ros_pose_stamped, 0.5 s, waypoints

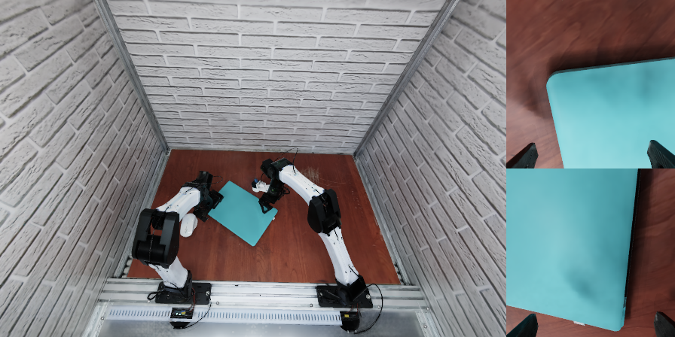R 363 -29 47, -22 14 -96, 79 -55 -26, 91. L 335 238 49, 20 -15 -97, 79 -56 25, 91. Camera -99 65 918, 62 -1 -79, 2 -100 3
right_pose: {position: {x: 0.3627, y: -0.0294, z: 0.0474}, orientation: {x: -0.879, y: -0.457, z: 0.065, w: 0.116}}
right_gripper: {position: 0.0912}
left_pose: {position: {x: 0.3350, y: 0.2377, z: 0.0493}, orientation: {x: 0.881, y: 0.456, z: 0.054, w: 0.112}}
left_gripper: {position: 0.0909}

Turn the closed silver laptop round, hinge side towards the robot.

right_pose: {position: {x: 0.3646, y: -0.0214, z: 0.0394}, orientation: {x: -0.877, y: -0.462, z: 0.051, w: 0.121}}
right_gripper: {position: 0.0918}
left_pose: {position: {x: 0.3410, y: 0.2377, z: 0.0393}, orientation: {x: 0.882, y: 0.455, z: 0.054, w: 0.112}}
left_gripper: {position: 0.0914}
